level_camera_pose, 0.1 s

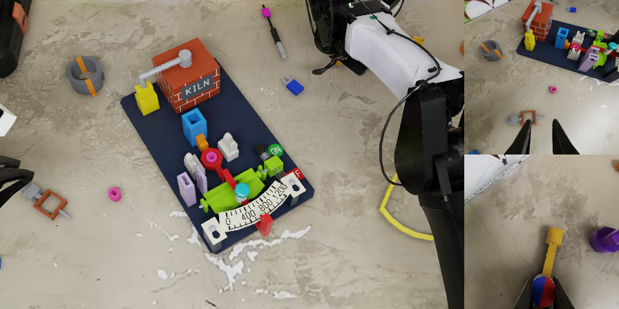R 265 693 588, 51 72 47, 68 0 -73, 22. L -256 525 244, 47 68 57, 78 -1 -63, 22. Camera 709, 2 89 46, 100 -2 0
R566673397551572547568500427022 L436631311547568557578499437022

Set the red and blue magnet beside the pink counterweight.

R566667396552572546567500425000 L436631311547568557578499437023
